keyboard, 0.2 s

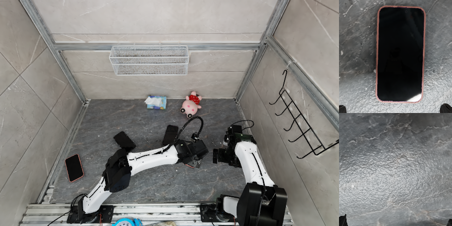R 282 787 325, 1 100 6, 99 0 -17, 91. L 104 806 365, 17 90 39, 92 0 -39, 91. Camera 888, 0 77 64, 100 0 0

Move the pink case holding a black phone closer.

L> d3 f1
